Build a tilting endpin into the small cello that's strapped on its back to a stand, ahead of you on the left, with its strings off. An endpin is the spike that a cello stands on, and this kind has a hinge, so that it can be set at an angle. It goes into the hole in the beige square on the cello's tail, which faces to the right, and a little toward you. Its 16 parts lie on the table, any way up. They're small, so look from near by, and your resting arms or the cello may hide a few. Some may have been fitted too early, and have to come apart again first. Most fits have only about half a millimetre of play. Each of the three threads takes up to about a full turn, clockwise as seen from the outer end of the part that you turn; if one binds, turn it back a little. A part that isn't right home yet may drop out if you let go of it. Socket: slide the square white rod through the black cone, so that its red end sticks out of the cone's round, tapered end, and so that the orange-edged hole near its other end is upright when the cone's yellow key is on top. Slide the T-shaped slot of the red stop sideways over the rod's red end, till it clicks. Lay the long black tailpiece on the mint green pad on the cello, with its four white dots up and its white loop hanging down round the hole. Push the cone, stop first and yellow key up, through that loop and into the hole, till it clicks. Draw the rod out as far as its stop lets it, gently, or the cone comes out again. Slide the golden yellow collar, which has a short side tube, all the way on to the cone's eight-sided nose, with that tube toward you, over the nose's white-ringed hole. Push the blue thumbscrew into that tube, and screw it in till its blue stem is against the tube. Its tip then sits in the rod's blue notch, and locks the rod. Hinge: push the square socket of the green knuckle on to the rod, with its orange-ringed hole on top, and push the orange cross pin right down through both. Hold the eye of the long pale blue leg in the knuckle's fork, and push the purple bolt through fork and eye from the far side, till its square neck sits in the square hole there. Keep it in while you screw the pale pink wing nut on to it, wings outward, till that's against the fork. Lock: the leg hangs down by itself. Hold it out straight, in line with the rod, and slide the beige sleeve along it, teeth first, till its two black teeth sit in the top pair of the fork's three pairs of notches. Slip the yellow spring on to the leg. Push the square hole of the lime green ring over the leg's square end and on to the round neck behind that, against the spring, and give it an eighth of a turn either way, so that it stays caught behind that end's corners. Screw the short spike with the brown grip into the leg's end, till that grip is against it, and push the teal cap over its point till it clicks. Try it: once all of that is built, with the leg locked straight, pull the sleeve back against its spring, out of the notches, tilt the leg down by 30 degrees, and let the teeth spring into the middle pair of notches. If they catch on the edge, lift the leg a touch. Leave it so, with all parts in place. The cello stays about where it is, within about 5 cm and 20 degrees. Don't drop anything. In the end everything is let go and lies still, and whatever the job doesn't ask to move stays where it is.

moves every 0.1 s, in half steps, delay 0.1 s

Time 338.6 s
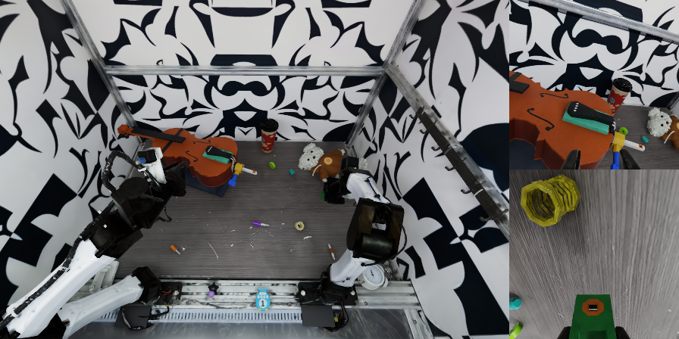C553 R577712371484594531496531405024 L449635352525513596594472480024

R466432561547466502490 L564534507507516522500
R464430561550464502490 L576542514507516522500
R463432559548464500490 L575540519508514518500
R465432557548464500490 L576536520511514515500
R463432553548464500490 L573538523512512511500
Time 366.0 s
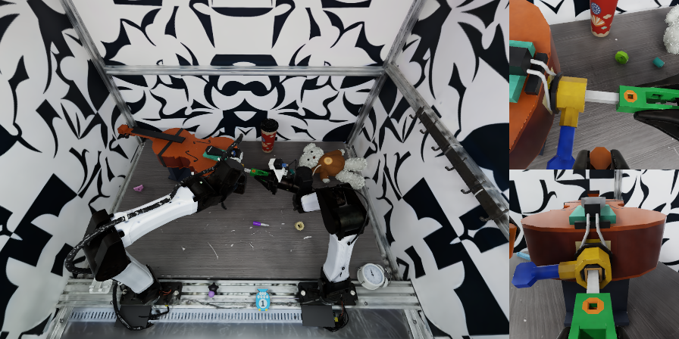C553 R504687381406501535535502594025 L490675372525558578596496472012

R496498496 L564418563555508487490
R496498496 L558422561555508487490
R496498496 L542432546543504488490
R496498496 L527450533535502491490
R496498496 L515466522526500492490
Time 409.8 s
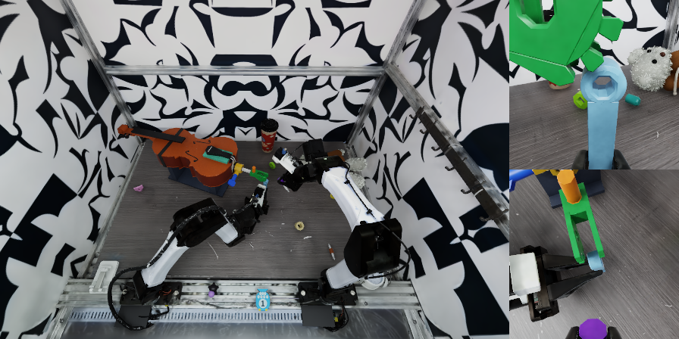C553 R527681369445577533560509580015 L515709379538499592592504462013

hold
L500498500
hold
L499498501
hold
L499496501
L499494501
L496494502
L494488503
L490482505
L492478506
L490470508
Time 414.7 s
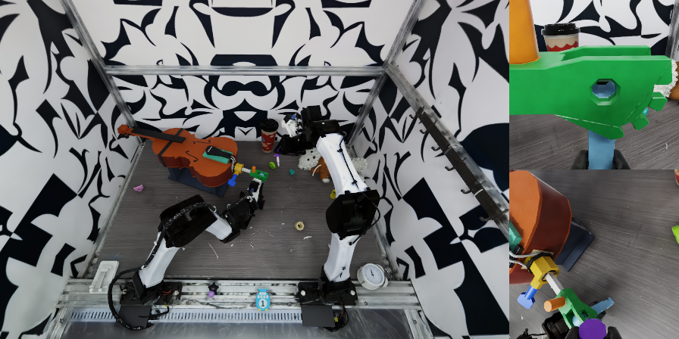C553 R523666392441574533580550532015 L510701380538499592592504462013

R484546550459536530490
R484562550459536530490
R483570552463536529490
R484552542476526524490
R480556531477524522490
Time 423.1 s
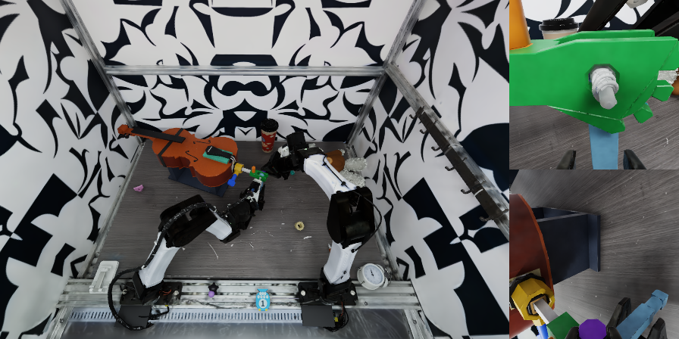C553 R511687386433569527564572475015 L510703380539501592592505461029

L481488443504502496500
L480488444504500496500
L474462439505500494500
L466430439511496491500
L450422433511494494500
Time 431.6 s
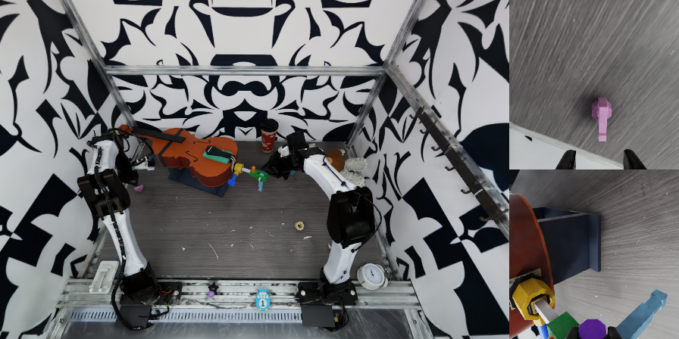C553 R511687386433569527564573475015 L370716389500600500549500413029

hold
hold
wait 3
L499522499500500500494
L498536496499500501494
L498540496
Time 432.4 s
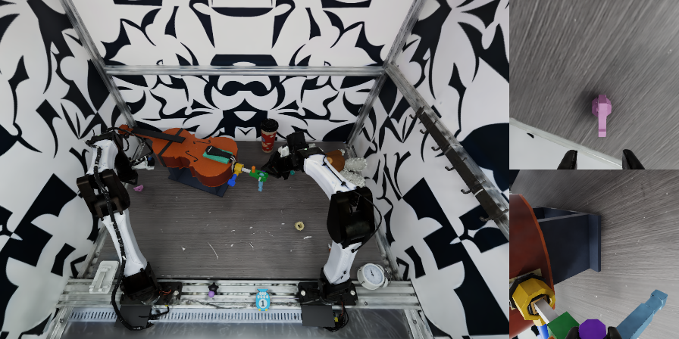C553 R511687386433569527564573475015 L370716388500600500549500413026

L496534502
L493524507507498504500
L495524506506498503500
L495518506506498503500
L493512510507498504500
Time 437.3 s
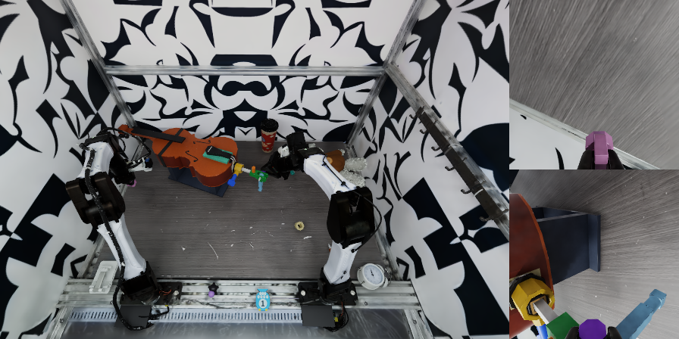C553 R511687386433569527564572475015 L372707379497600505551506414006

R486508468489494501490 L508484434515486513495
R486508468489494501490 L524488444519484515495
R486508468489494501490 L538490446522482517495
R486508468489494501490 L525490472519486515495
R486508468489494501490 L538492491525484514495
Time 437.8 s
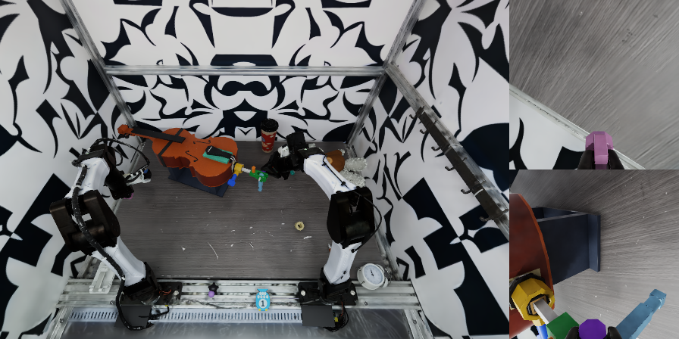C553 R511687386433569527564572475015 L378702362491599511558515420006

R486508468489494501490 L548498500528480514495
R486506468489494501490 L565504494527478511495
R486508468489494501490 L570492503533476508495
R486508468489494501490 L566488514537472507495
R486508468489494501490 L559492518537470504495
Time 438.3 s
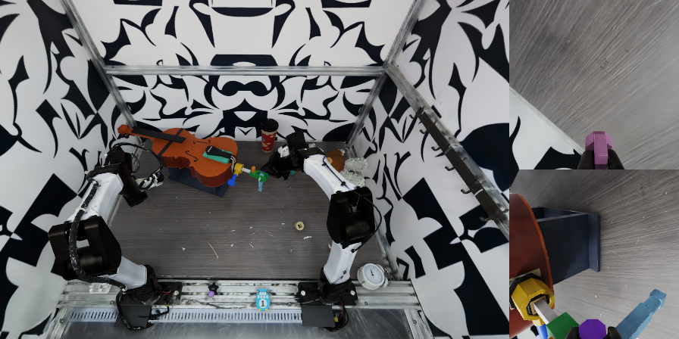C553 R511687386433569527564572475015 L392699359485595526562529428006

R486508468489494501490 L563494517538470499495
R486508468489494501490 L563494517541468496495
R486508468489494501490 L549494517537470495495
R486508468489494501490 L552492517541470491495
R486508468489494501490 L556490518546468488495
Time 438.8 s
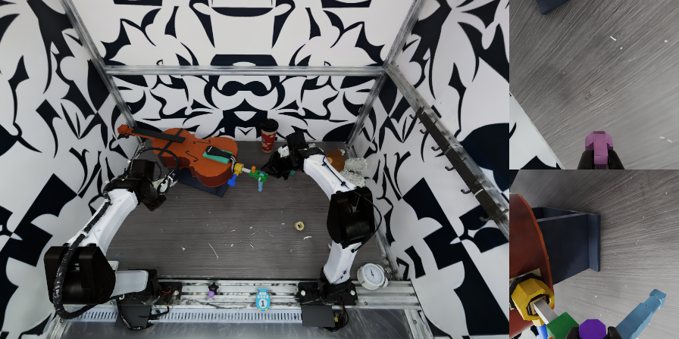C553 R511687386433569527564572475015 L408697358483589542571541442006

R486508468489494501490 L566490514549466482495
R486508468489494501490 L570484518553466477495
R486506468489494501490 L563480522554464473495
R486508468489494501490 L559482521552464469495
R486508468489494501490 L558480523551466465495
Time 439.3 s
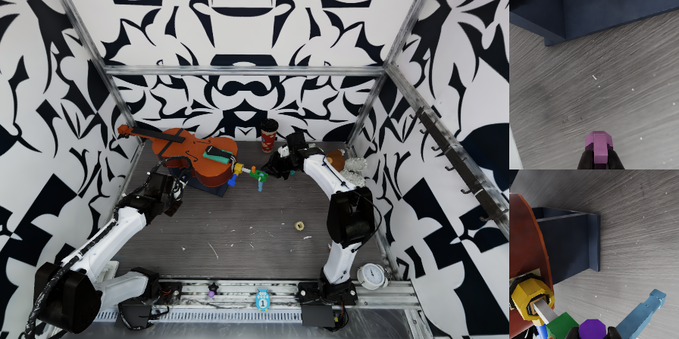C553 R511687386433569527564572475015 L424696357487579560582543461006

R486508468489494501490 L556476521550468462495
R486508468489494501490 L556474521550470459495
R486508468489494501490 L558472520547472456495
R486508468489494501490 L556470518547472454495
R486508468489494501490 L555470517546472450495
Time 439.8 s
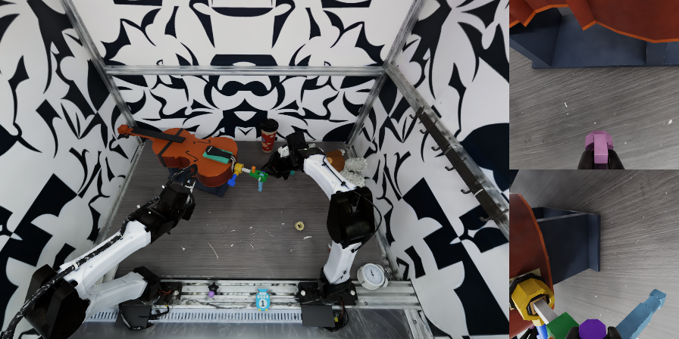C553 R511687386433569527564572475015 L438695356495566575593530479006

R486508468489494501490 L555470514543474447495
R486506468489494501490 L553466513541476445495
R486508468489494501490 L553464513540478444495
R486508468489494501490 L554464511537478441495
R486508468489494501490 L554468511534480442495
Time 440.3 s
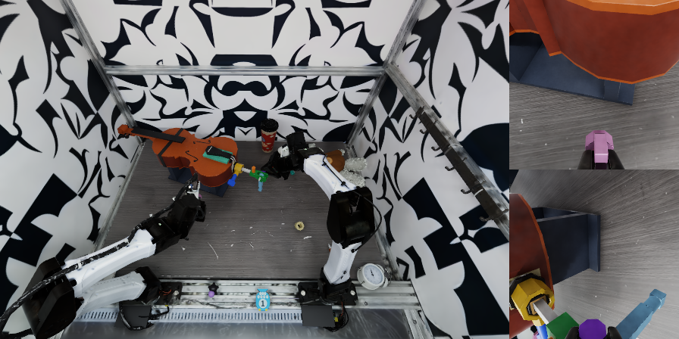C553 R511687386433569527564572475015 L451692356506551586599505490006

R486508468489494501490 L556472513531482439495
R486508468489494501490 L554476511528484439495
R486508468489494501490 L554474509527486438495
R484508470489494501490 L556470507525486436495
R484508470489494501490 L555470504524488435495
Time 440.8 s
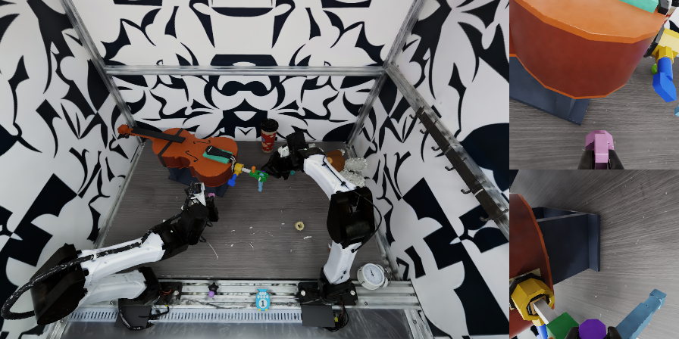C553 R511687386433569527564572475015 L464690355517536592596474493006

R486506468489494501490 L554472503521490435495
R486508468489494501490 L551474503518490435495
R486508468489494501490 L551474503516492434495
R486508468489494501490 L552476502515492433495
R486508468489494501490 L555476501513494431495
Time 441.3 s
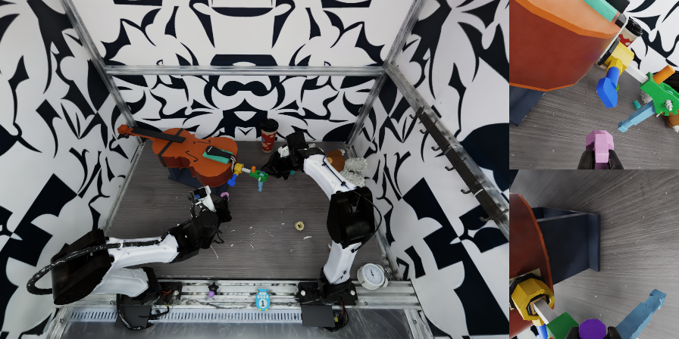C553 R511687386433569527564572475015 L477688355526523594582443491006

R486508468489494501490 L560474503513496431495
R486508468489494501490 L564472509512498430495
R486508468489494501490 L574466516510498429495
R486508468489494501490 L575468527509498430495
R486508468489494501490 L568474532509498436495
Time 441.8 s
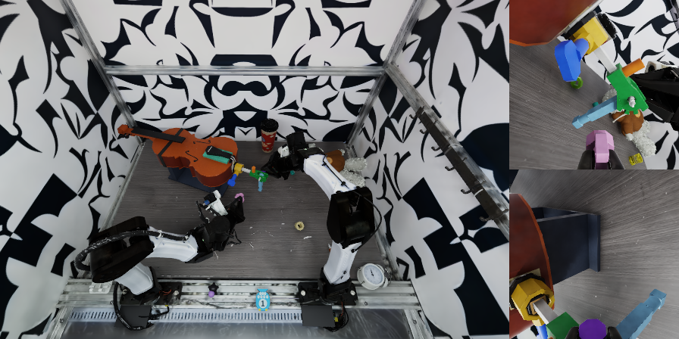C553 R511687386433569527564572475015 L492689356533512594559420489006

R486508468489494501490 L554482533507498444495
R486508468489494501490 L532486521506500460495
R486508468489494501490 L520482523506500470495
R486508468489494501490 L514484526506500478495
R486508468489494501490 L516490530506500484495
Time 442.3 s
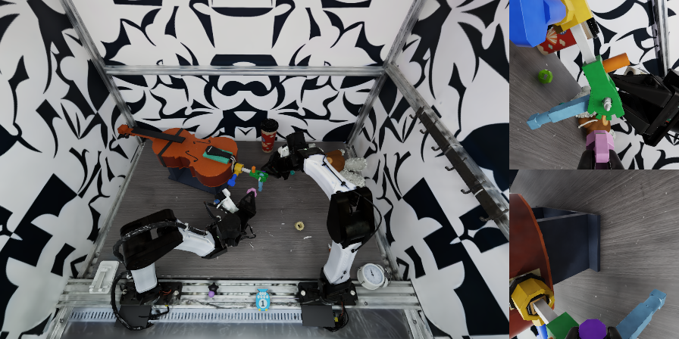C553 R511687386433569527564572475015 L502688361535503594539409488006

R486508468489494501490 L511500529505498488495
R486508468489494501490 L508504524504500490495
R486508468489494501490 L507502519504500493495
R486508468489494501490 L505500521504500493495
R486506468489494501490 L505502521504498493495
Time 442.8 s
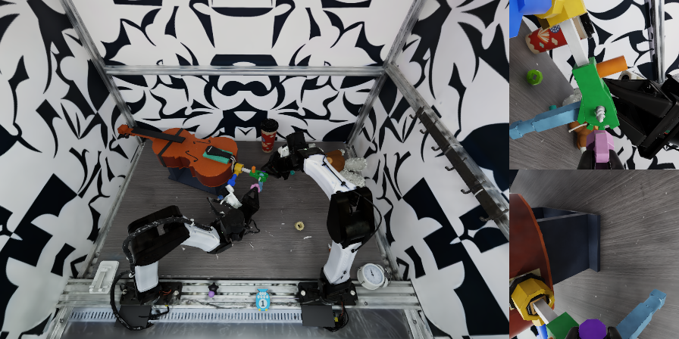C553 R511687386433569527564572475015 L505687365535501594534407488006

R486508468489494501490 L505506521503498494495
R486508468489494501490 L501508514
R486508468489494501490 L498508511
R486508468489494501490 L496510507
R486506468489494501490 L496510507
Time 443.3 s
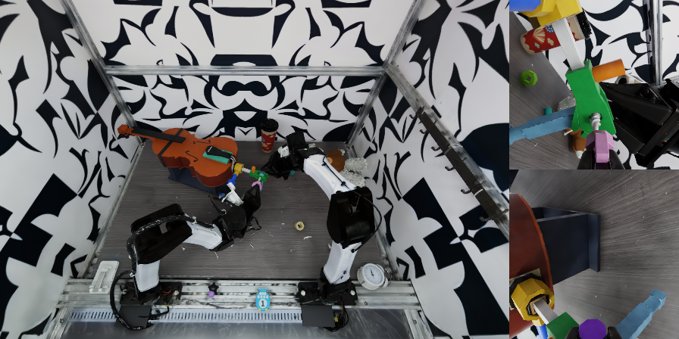C553 R511687386433569527564572475015 L506686367535500594532406487006

R484506470489494501490 L496510507
R486508468489494501490 L496510507
R486506468489494501490 L496506504
R484506470489494501490 L497498503
R486508468489494501490 L499492501
R486508468489494501490 L497496500
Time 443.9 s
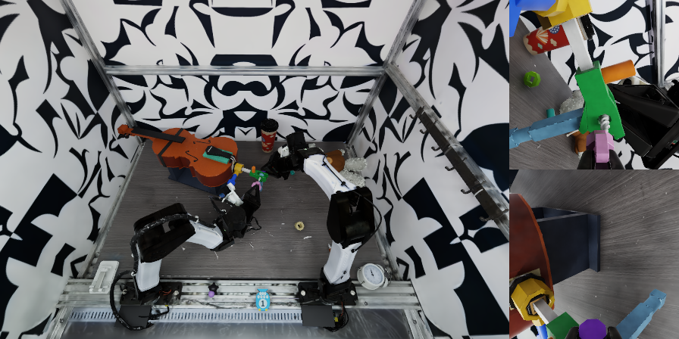C553 R511687386433569527564572475015 L506688368534499594532406487006

R486508468489494501490 L500500500
R486508468489494501490
R484506470489494501490 L500504500
R486506468489494501490
R486508468489494501490
R486508468489494501490
R486508468489494501490 L501500501497502503495
R486508468489494501490 L503498503494506503495
R484506470489494501490 L503498503494504503495
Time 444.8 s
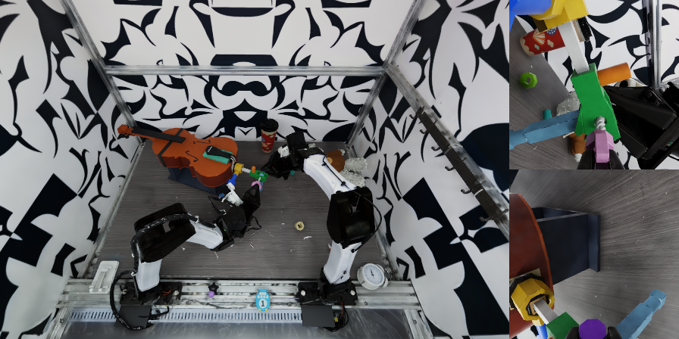C553 R511687386433569527564572475015 L506688368535498594531406487006

R486506468489494501490 L502494504
R486508468489494501490 L503486503
R486508468489494501490 L503480503
R486506468489494501490 L500480503500502494495
R484508470489494501490 L500482503
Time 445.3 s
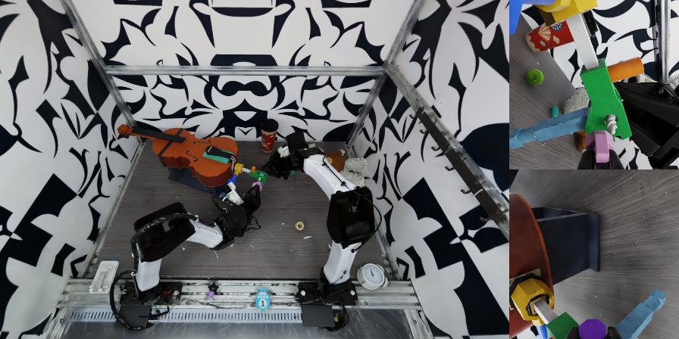C553 R511687386433569527564572475015 L506689369536502593534407488006

R486508468489494501490 L499482501
R486506468489494501490 L500482500
R484506470489494501490 L500480500
R486508468489494501490 L500480503
R486508468489494501490 L500484503
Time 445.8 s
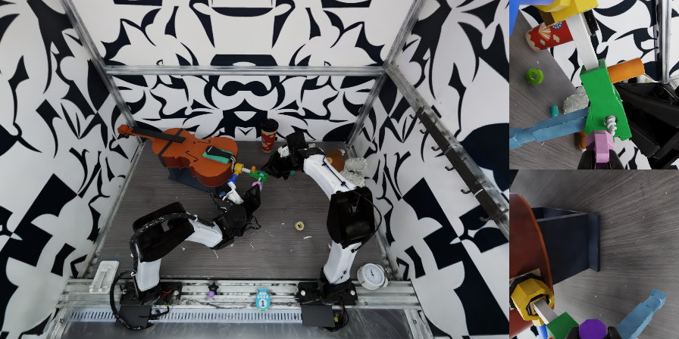C553 R511687386433569527564572475015 L506689369537502593533406489006

R486508468489494501490 L500492503
R486508468489494501490
R486508468489494501490
R486506468489494501490 L500500503
R484508470489494501490
R486508468489494501490
R486506468489494501490 L501500501
R486506468489494501490 L503500503
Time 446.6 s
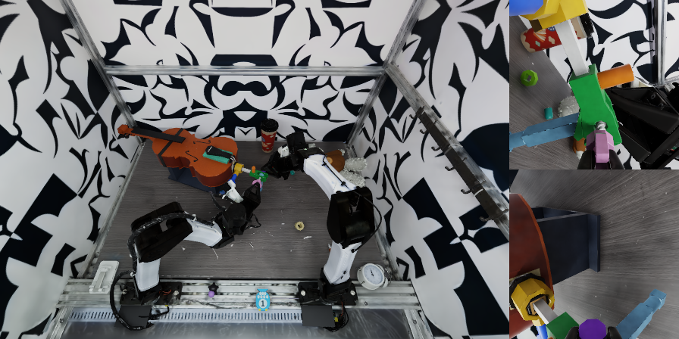C553 R511688386433569527564572475015 L506687370537501593532406488006

R486506468489494501490 L502500504
R486508468489494501490 L503502506
R484506470489494501490 L502506507
R484506470489494501490 L503506508
R486506468489494501490 L502504510
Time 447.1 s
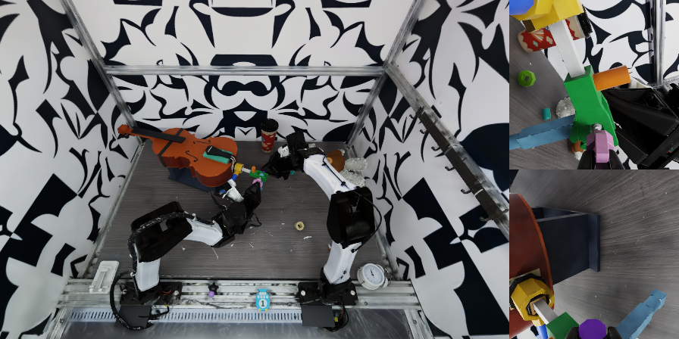C553 R511688386433569527564572475015 L507686370537500593532406488006

R486508468489494501490 L500504508
R486506468489494501490 L499504507
R486508468489494501490 L499504507
R486506468489494501490 L499502507
R486506468489494501490 L499502507
R486508468489494501490 L500500500
R486508468489494501490
R486508468489494501490
R486508468489494501490
R486508468489494501490 L497500503501502499495
R486506468489494501490 L495498506504504498495
R486508468489494501490 L495498506
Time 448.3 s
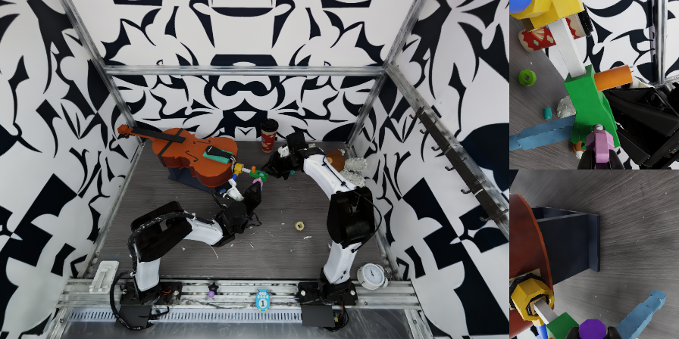C553 R511687386433569528564572475015 L507687371537501593532406488006

R486508468489494501490 L496498504
R484508467489492501490 L494498503519500536495
R485508465489492501490 L494498503535500575495
R485508465487492502490 L496498504548498605495
R484506467489492501490 L496498502556498623495
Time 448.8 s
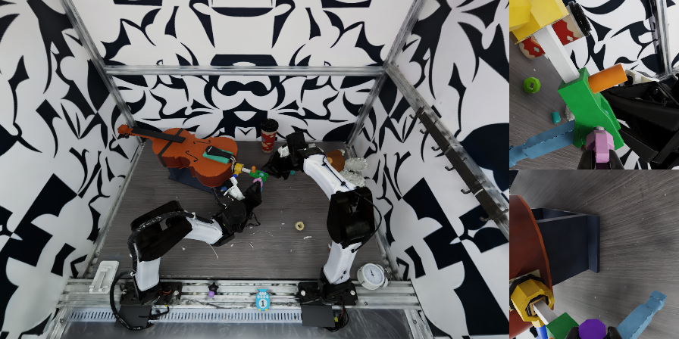C553 R511688386433569528565572475015 L507687371538501592549415481006

R484506467489492501490 L496498502559498631495
R484506467487492502490 L497498503561498636495
R484506467487492502490 L497498503561498638495
R484506467487492502490 L497498503561498638495
R484506467487492502490 L496498504561498638495
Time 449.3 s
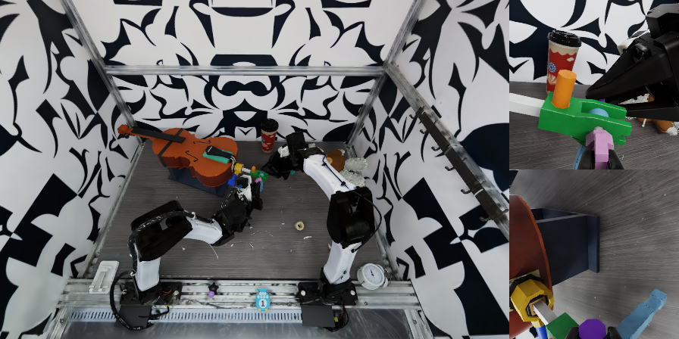C553 R511688386433569528565572475015 L507687371539501592591482462006

R484506467489492501490 L496498504561496638495
R484506467489492501490 L497498503562496640495
R484506467487492502490 L497498503562496640495
R484506467489492501490 L497498503561496638495
R484506467489492501490 L497498503561496638495
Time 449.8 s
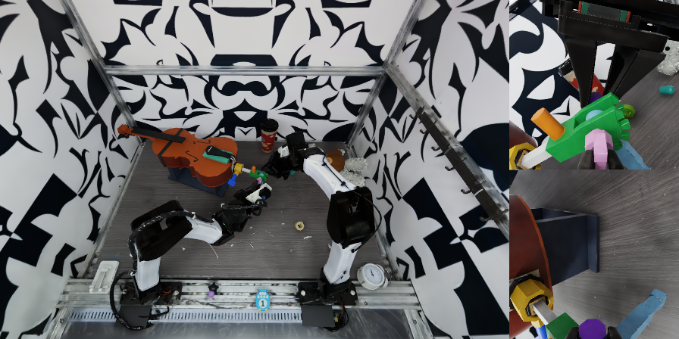C553 R511688386434569528565572475015 L507687372539501592569566470006

R484506467487492502490 L499498504561496638495
R486506468489492501490 L499498504561496638495
R484506467489492501490 L497498503561496638495
R484506467487492502490 L497498503559496637495
R484506467489492501490 L497498503545498600495
